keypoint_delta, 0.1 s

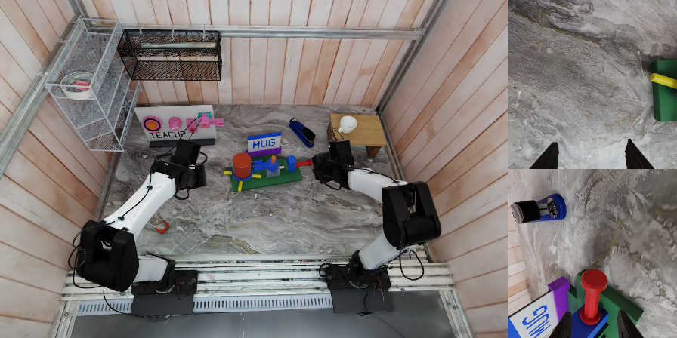R 243 873 579, -28 73 62, 23 68 -69, 39. L -186 821 482, 2 88 48, 98 -10 15, 53. Camera 950, 2 84 54, 100 -2 0

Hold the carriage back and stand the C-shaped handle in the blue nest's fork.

R495507502497493506489500498 L453531479472523465507520427
